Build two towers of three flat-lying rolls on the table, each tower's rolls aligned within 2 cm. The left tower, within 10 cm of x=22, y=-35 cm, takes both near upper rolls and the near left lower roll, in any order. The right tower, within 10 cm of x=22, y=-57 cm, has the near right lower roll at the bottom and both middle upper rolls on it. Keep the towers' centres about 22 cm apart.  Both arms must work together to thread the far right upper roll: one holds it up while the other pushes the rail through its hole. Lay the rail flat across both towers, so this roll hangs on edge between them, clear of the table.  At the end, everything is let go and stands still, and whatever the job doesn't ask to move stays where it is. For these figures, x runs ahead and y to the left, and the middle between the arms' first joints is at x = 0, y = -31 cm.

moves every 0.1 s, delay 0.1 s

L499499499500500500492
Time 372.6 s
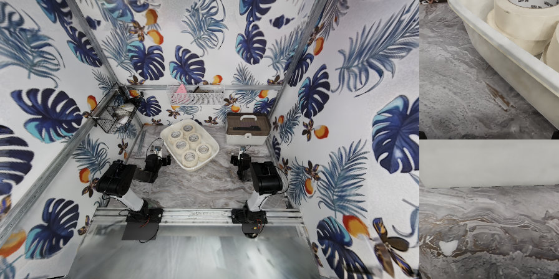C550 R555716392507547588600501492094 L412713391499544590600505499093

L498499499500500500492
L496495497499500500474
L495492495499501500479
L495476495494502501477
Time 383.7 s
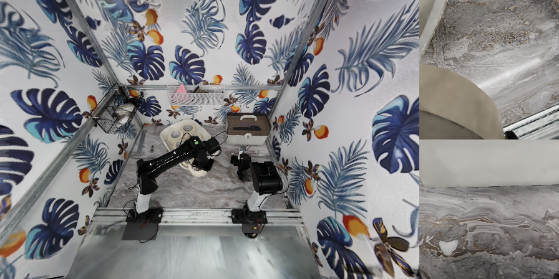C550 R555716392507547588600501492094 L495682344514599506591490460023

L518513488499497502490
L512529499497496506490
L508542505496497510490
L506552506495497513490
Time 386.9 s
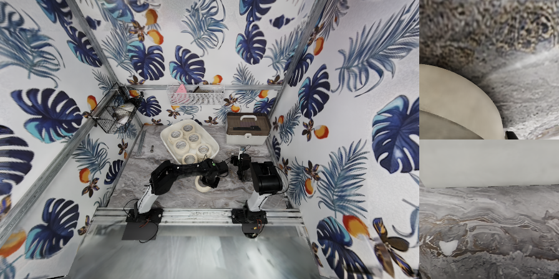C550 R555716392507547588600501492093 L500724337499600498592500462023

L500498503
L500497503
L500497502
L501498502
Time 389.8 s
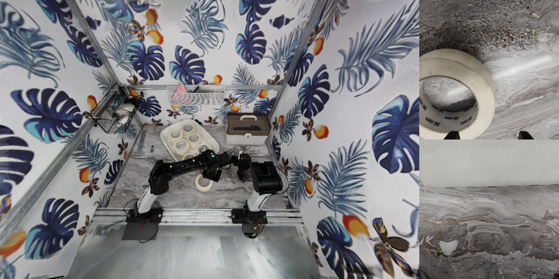C550 R555716392507547588600501492093 L502703342503600503594499466043

L478480531504496501500
L482482533505498499500
L484483537505499498500
L488487527504501498500
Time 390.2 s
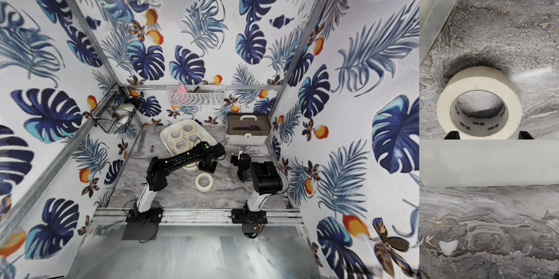C550 R555716392507547588600501492093 L496699353502600506596500473043

L489489529504501498500
L489491530504501499500
L489490537505501498500
L490495530504501499500
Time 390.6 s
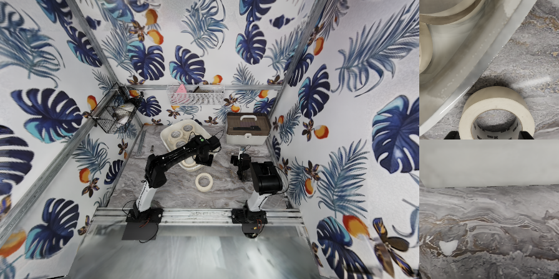C550 R555716392507547588600501492093 L491695363504599510597498477043

L489500530503501501500
L490502531503501501500
L490500538504500500500
L490501529
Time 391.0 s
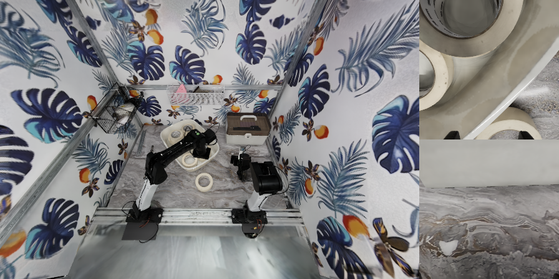C550 R555716392507547588600501492093 L488694374505599514598498480043

L488500531503500500500
L489500532503501500500
L491499536503501500500
L491501529
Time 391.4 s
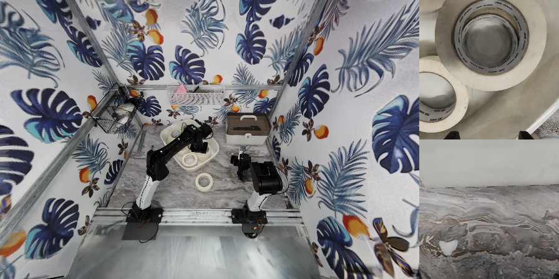C550 R555716392507547588600501492093 L484692385506598518599497483043

L491504523502501501500
L492506516502501501500
L494505516
L496505517503501500500
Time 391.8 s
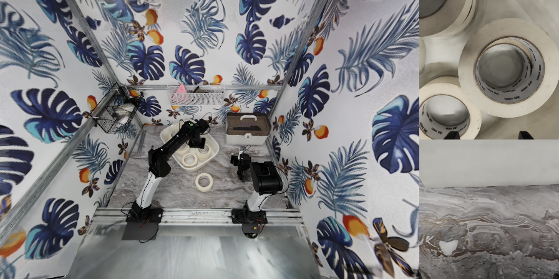C550 R555716392507547588600501492093 L480692392506598520599497486043

L497506518503501500500
L499505516503501499500
L501504513503502499500
L502504511502502499500
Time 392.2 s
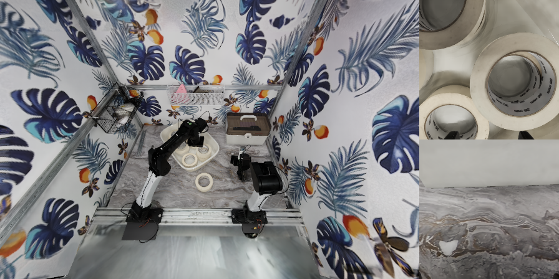C550 R555716392507547588600501492093 L478693396505597522599497487043

L502507511
L502509511502501500500
L502509510
L503507508
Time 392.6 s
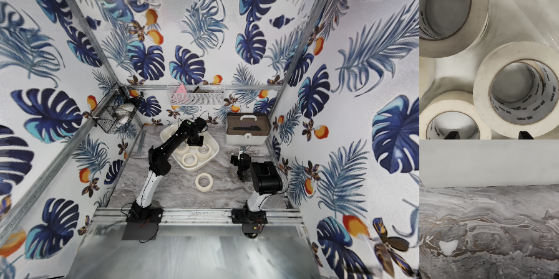C550 R555716392507547588600501492093 L477694398506597523599497488043

L503507506
L503507505
L503506505
L502506504
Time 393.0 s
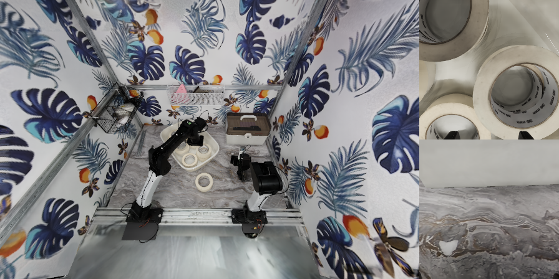C550 R555716392507547588600501492093 L477694399506597523599497488043

L502506503
L501503502
L500502501
hold
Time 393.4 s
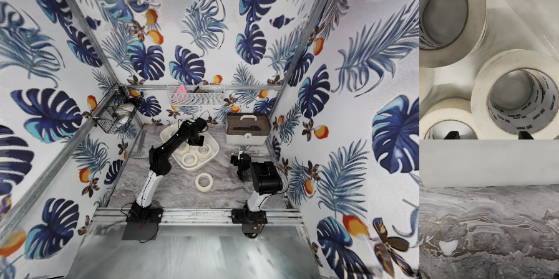C550 R555716392507547588600501492093 L478696400506597524599497487043

hold
hold
hold
hold
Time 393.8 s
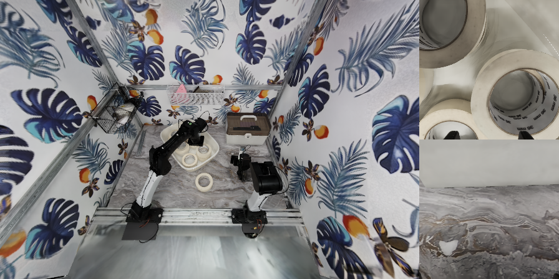C550 R555716392507547588600501492093 L478696400506597524599497486043

hold
L498514503497500501500
L497526506496500503500
L497533507495500503500
L499530506496500502500
L501520505
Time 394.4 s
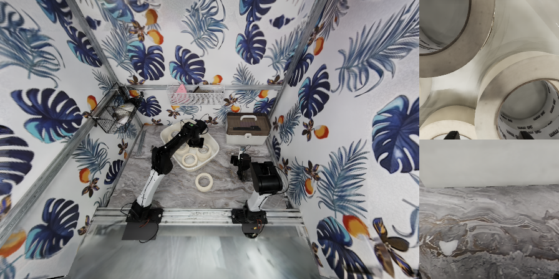C550 R555716392507547588600501492093 L476705401502598519599500487043

L503514503
L503512503
L503507503
L504501504502500498500
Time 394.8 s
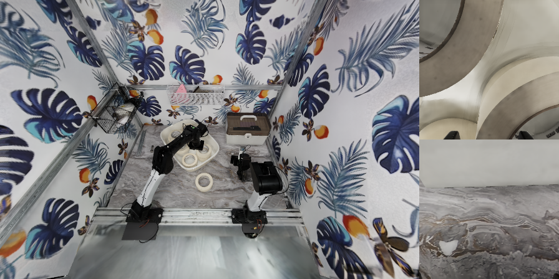C550 R555716392507547588600501492093 L476712401500599517599502487043

L504499505502500497500
L503500504
L502503502
L502504501
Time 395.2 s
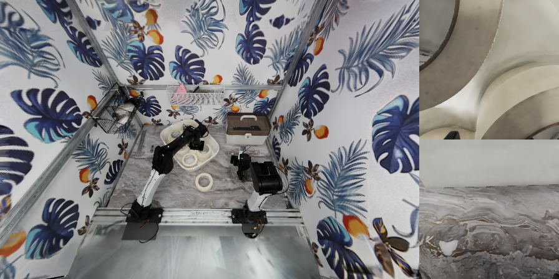C550 R555716392507547588600501492093 L476714403501598518599501487043

L503500501
L504496501
L504495501
L503495500
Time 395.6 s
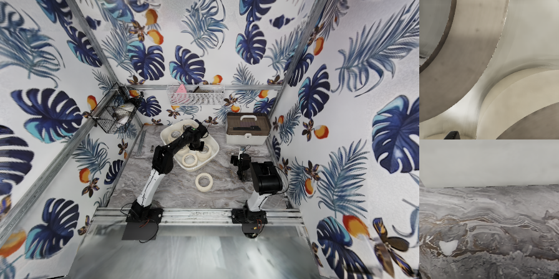C550 R555716392507547588600501492093 L476716403501598518599501487043

L503495499
L503495499
L502495499
L502495499
L502495499
L502495499
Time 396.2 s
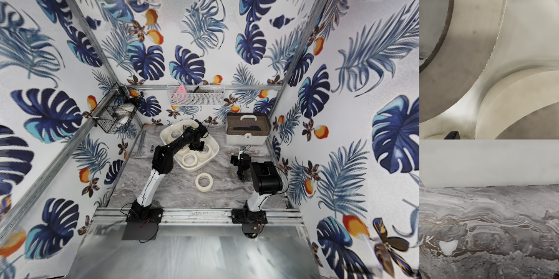C550 R555716392507547588600501492093 L476716403502598518599501487043

L501495500
L501495500
L501495500
L500495500
L500496500
L501496500
L500496500
L500496500
L500496500
L500496500
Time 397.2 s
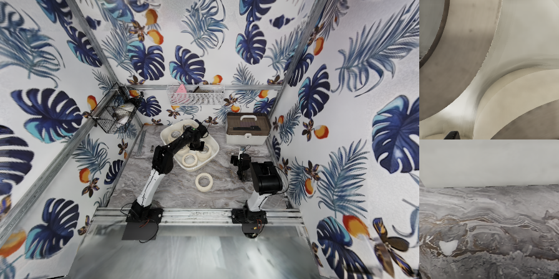C550 R555716392507547588600501492093 L477716403502598517599500487043

L500498500
hold
hold
hold
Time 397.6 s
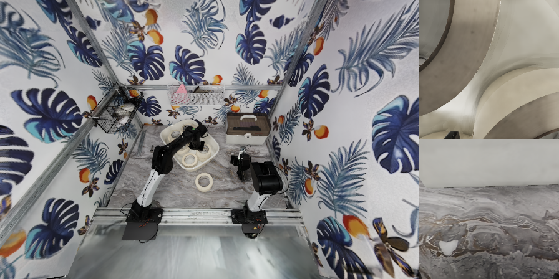C550 R555716392507547588600501492093 L477715403503598518599500487043

hold
L500502500500500501460
L500502500500500501460
L500501500500500501477
L500502500500500500478
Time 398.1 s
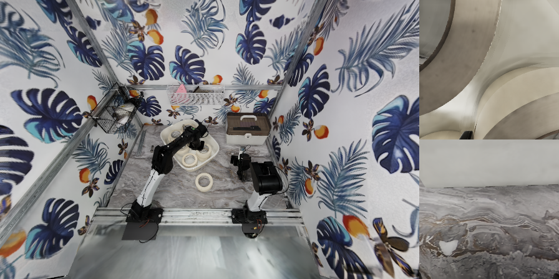C550 R555716392507547588600501492093 L477714403503598518599500486023

L501501501500500500478
L501493501
L501484501
L502463502504500498490
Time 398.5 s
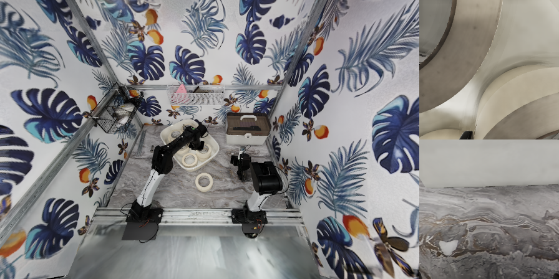C550 R555716392507547588600501492093 L476713402502598518599500486023

L502449502507500496490
L499442498509499495490
L498429497512498492490
L500429487511498493490
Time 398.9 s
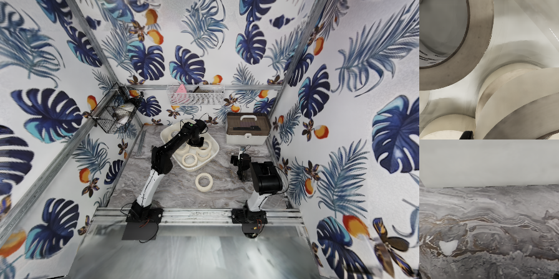C550 R555716392507547588600501492093 L477700403506597523599497486023

L501436478508497495490
L501463466501497500490
L504488457495497503490
L503503453491497505490
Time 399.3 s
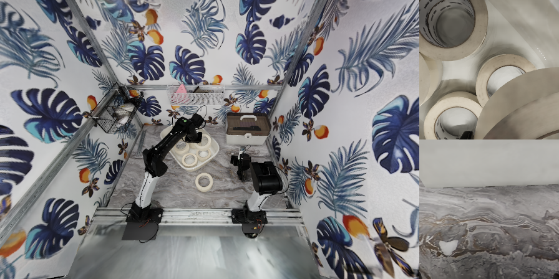C550 R555716392507547588600501492093 L477684396510595529599494487023

L500505467493496504490
L499501469496496503490
L499499467498496502490
L499498460498496503490
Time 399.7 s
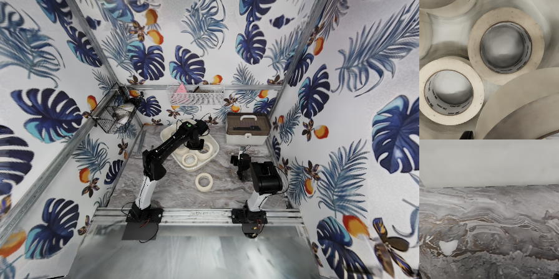C550 R555716392507547588600501492093 L477688381502598518599500488023

L502494471501496501490
L505496471502496499490
L503500469503495499490
L502503463503495499490
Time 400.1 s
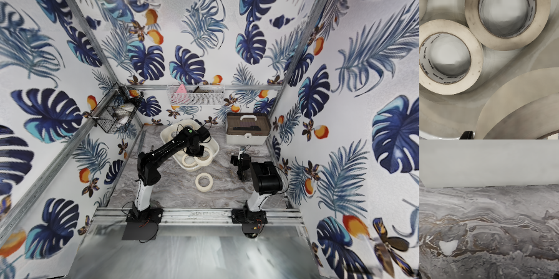C550 R555716392507547588600501492093 L478688371500599516599502488023

L503498474504496498490
L506498475504496497490
L505501474504495497490
L503505466504495498490
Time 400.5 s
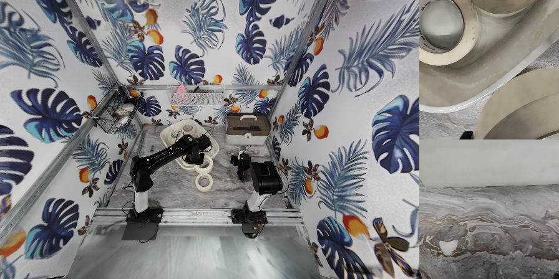C550 R555716392507547588600501492093 L478690359500599516599502489023

L502502475504495498490
L505510479504496497490
L505520484504495497490
L502524487503494499490
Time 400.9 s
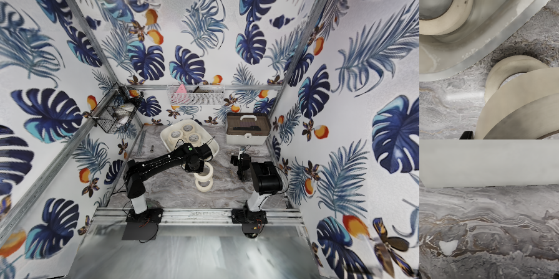C550 R555716392507547588600501492093 L478693348501599516599501490023

L503527494503495499490
L507525500504496497490
L506524505504496497490
L505520506504497497490
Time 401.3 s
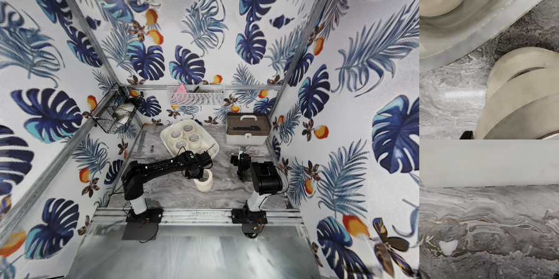C550 R555716392507547588600501492093 L477703344499599516600503493023

L506512506504497497490
L505512506504498498490
L504511505503498499490
L502512504503498499490
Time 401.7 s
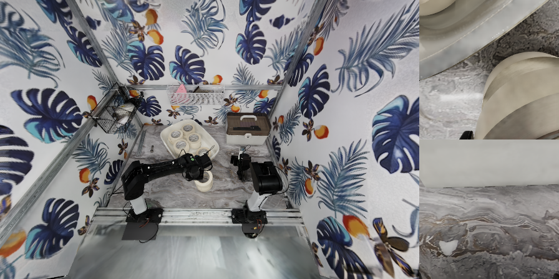C550 R555716392507547588600501492093 L478708344501598517600500494023

L502512504
L501513503
L502510503
L501510503
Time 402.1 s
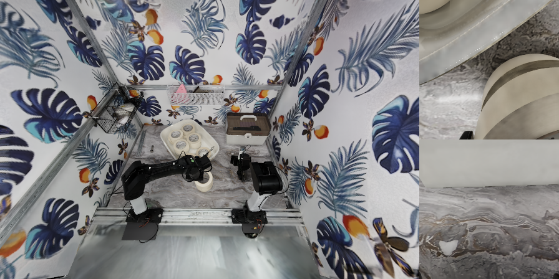C550 R555716392507547588600501492093 L478711344501598518600500494023

L501511503
L500510503
L500508503
L500506503
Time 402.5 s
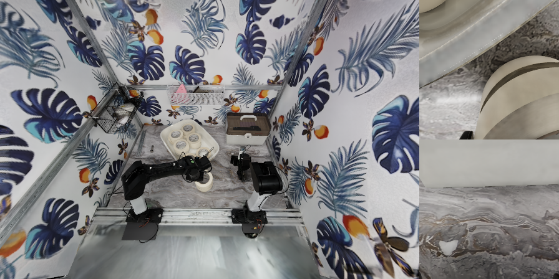C550 R555716392507547588600501492093 L478712344502598518600499494023

L500506502
L499506502
L499506502501499503490
L499506502
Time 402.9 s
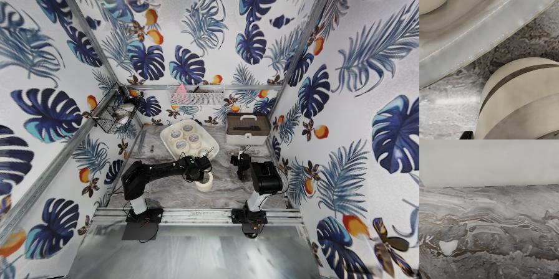C550 R555716392507547588600501492093 L478712345502598519600499495023

L499506501
L500503500
hold
hold
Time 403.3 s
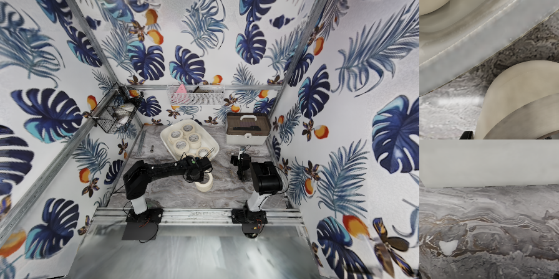C550 R555716392507548588600501492093 L478714345500598519600501495023

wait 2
L501501501
L501503501
L501502501500500499522
L501502500500500499522
L500502500500500500519
L498502499
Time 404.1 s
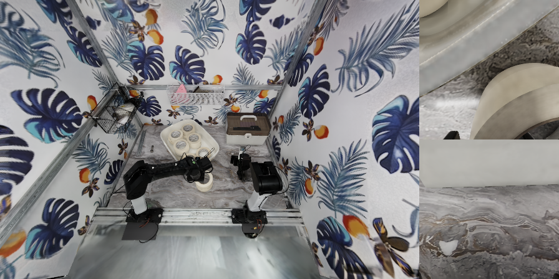C550 R555716392507548588600501492093 L479714346502598520600499495043

L497502498
L497502498
L497493497
L497484496
L497465496497502501500
L498446498497504499500
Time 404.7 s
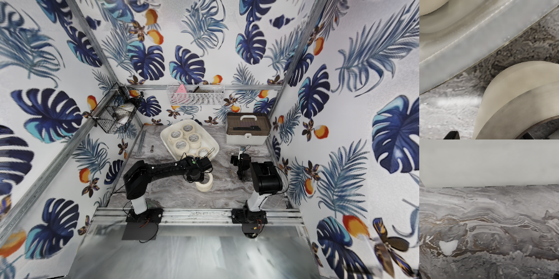C550 R555716392507548588600501492093 L478713345500598519600501495044

L496449513494509497500
L489462522491513497500
L485478523490512499500
L485491526490513500500
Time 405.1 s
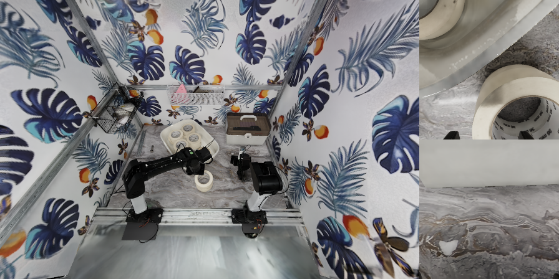C550 R555716392507548588600501492093 L479699352504598517600497491044

L491502526489516500500
L492506531488517499500
L494504526491514498500
L495501525492513497500
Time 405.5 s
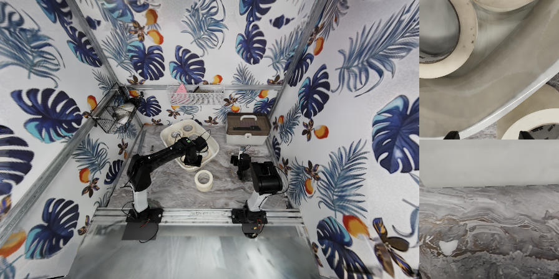C550 R555716392507548588600501492093 L475699363505599509598497482044

L497500521492513497500
L498500522492513496500
L496502519493511497500
L494501514493509498500
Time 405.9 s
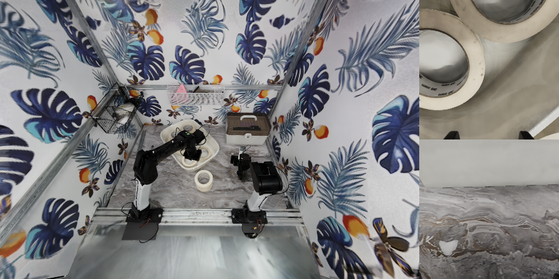C550 R555716392507548588600501492093 L473700372506600504596495474044

L498499508494508498500
L500499506495507497500
L499499504495506497500
L498500505495505497500
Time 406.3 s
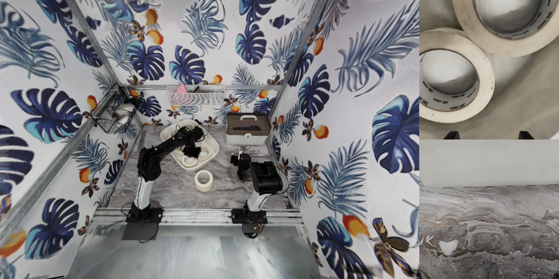C550 R555716392507548588600501492093 L472701377506600501595494468044

L498500507495505497500
L499500507495505497500
L499500506496504497500
L499500502496503498500
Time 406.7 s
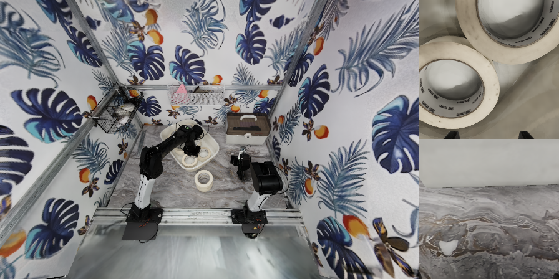C550 R555716392507548588600501492093 L472701380507600498594493466044

L500499499496503498500
L501499498497502497500
L501499499497502497500
L501500498497502497500
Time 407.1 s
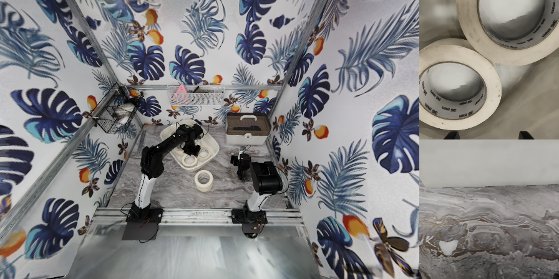C550 R555716392507548588600501492093 L471701380507600497593493465044

L501499499497502497500
L501500499498501498500
hold
hold
